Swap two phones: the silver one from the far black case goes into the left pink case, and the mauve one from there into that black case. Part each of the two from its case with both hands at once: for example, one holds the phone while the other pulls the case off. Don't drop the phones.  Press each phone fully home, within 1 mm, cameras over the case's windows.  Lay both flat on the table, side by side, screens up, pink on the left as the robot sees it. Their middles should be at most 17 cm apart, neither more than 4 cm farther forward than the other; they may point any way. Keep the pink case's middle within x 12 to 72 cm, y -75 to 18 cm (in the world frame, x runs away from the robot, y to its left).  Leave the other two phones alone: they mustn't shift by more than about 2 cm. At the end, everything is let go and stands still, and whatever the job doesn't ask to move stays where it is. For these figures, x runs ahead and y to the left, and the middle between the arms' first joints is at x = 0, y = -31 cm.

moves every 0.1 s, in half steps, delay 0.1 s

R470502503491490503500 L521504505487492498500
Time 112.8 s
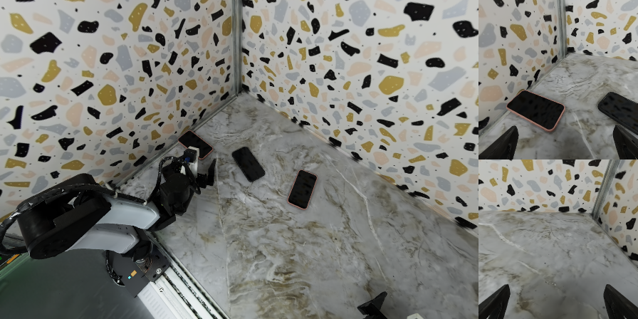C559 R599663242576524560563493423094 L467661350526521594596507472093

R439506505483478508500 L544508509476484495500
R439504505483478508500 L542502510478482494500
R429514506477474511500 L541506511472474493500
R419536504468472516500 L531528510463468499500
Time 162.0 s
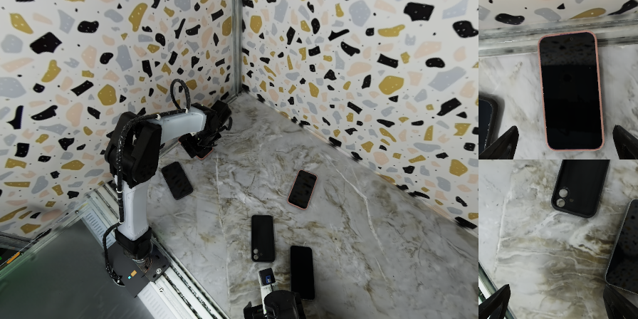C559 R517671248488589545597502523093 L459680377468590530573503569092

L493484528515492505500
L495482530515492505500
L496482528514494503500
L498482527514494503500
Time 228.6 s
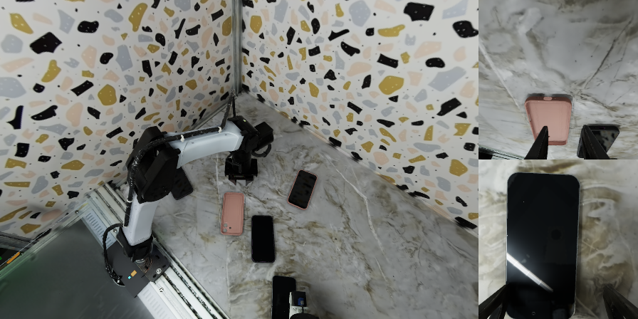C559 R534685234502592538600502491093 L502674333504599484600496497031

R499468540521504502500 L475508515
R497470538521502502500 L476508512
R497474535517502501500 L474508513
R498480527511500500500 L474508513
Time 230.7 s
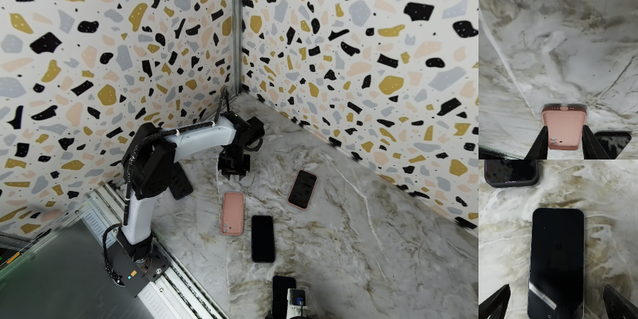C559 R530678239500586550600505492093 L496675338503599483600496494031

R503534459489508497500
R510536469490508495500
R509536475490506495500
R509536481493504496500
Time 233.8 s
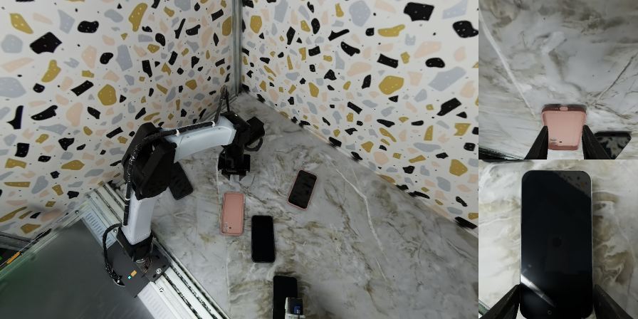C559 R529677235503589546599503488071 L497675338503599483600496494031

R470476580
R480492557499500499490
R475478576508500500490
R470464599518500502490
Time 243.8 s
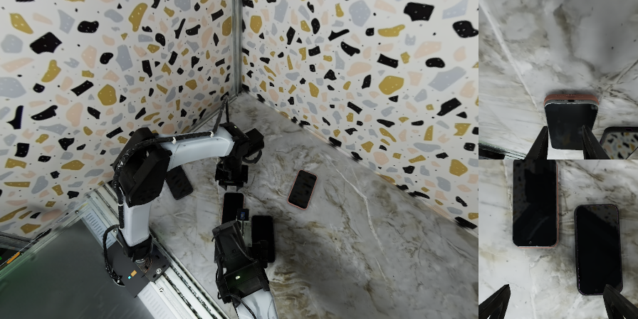C559 R501668282502589546600502493093 L494677327500598482600499493031

R518478475 L508500432503496494500
R509494489 L505510427503496494500
R507500490 L510518428503496494500
R506500492 L511526457502494493500
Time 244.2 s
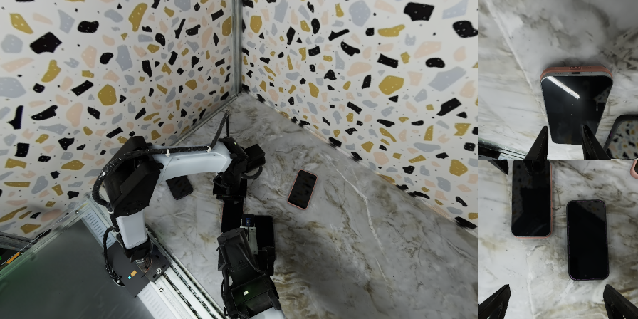C559 R503665278501588547600502494093 L493679316499599483600499491031

R506498495 L515530481502492493500
R503494497 L516526499503492492500
R501494499 L514526503502494493500
R500494500 L503534500500496500500
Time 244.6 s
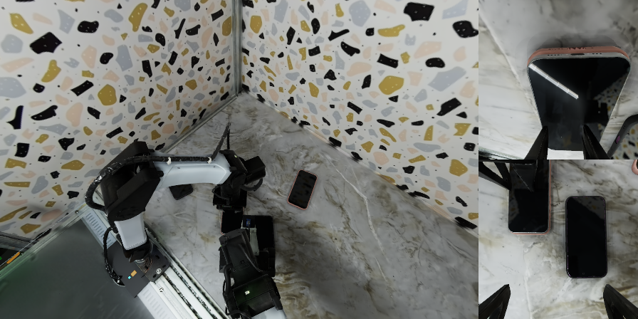C559 R504665277501589545600501495093 L493683311501599483600498492031

R500496500 L493542498500498506500
L482552495498498513500
L472558493498498518500
L469558493496498520500
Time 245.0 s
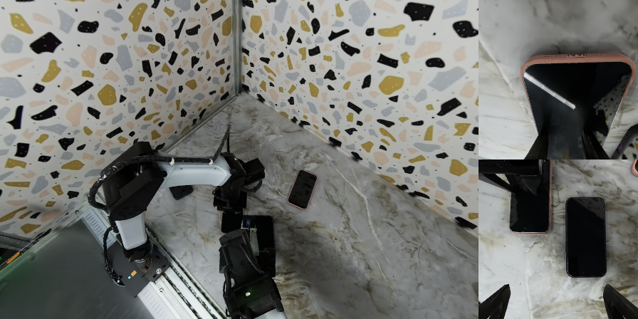C559 R504665277501589546600502495093 L493686311501599484600497492031

L468556492496498520500
L468554492498498518500
L469552493498498518500
L485530495498498510500
L499506499500498503500
L506484500500498500500
L511464500500498497500
L511444520500498497511
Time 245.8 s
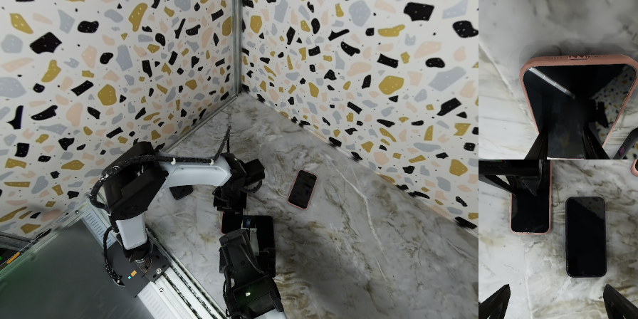C559 R504665277501589546600502495093 L493686311501599483600498492031

L510432537502498496511
L507432546500498497506
L496452531
L493466525497502503540
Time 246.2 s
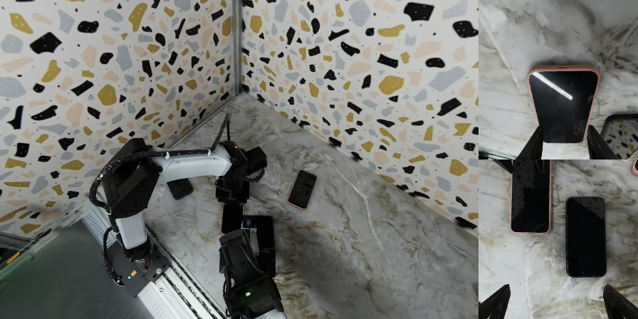C559 R504665277501589546600502495093 L496678317504599485600495495041

L492478521497502503540
L496480528497502503532
L498486527497502503513
L496492523498504504507
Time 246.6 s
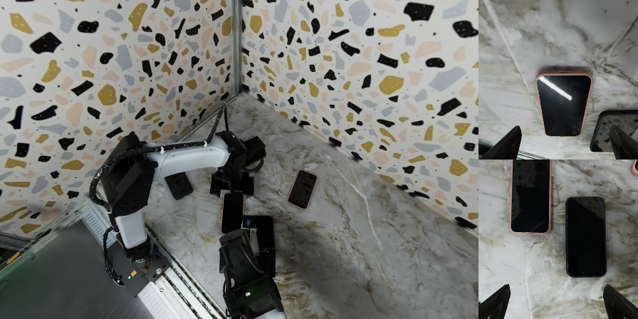C559 R504665277501589546600502495093 L496674321505599485600494495089

L498494518
L498494518
L498494521
L498494521
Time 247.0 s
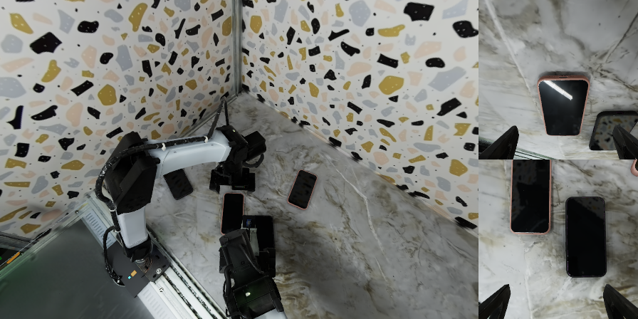C559 R504665277501589546600502495093 L496672324504599484600495494092

L497496517
L497500511
L496502507
L497502506
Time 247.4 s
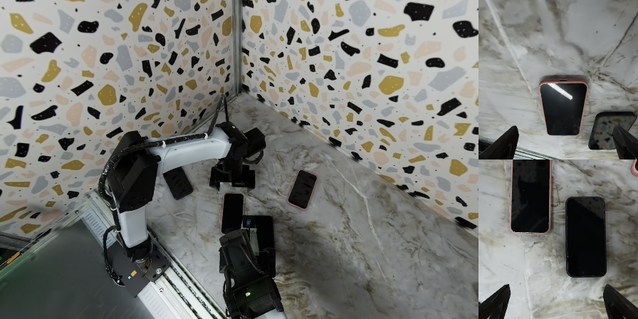C559 R504665277501589546600502495093 L496672326504599484600495494092

L498502507
L498502507
L498502507
L498500504
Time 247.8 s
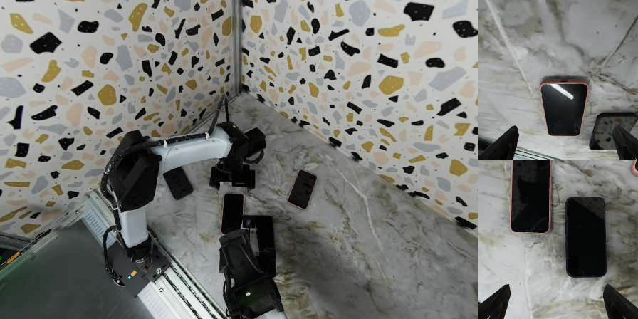C559 R504665277501589546600502495093 L496672326503599484600496493092

hold
hold
hold
hold
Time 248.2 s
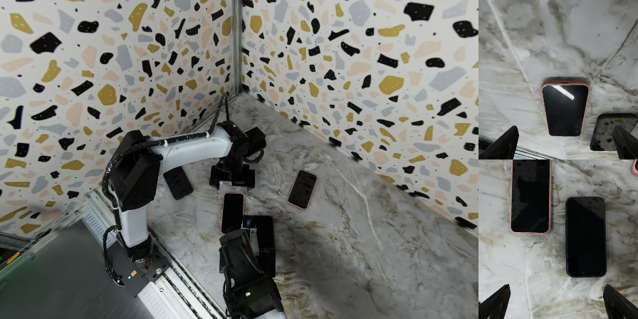C559 R504665277501589546600502495093 L495672326503599484600496493092

hold
hold
hold
hold
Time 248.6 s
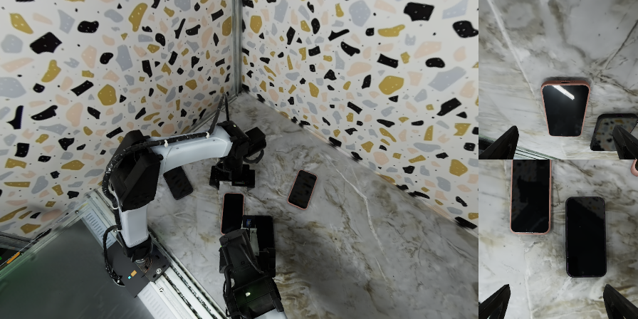C559 R504665277501589546600502495093 L495672326502599484600496493092

hold
hold
hold
hold
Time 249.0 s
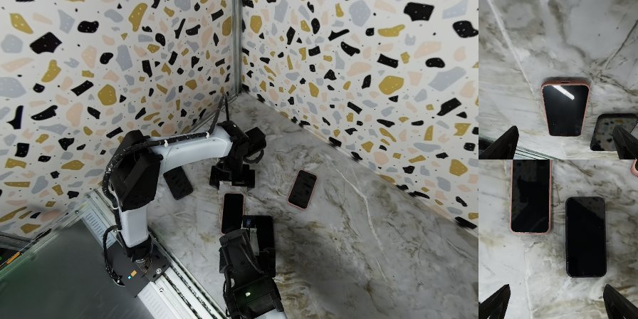C559 R504665277501589546600502495093 L495672326503599484600496493092

hold
hold
hold
hold
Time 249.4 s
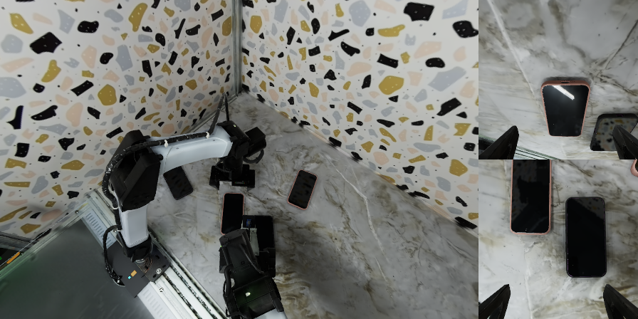C559 R504665277501589546600502495093 L495672326503599484600496493092

done
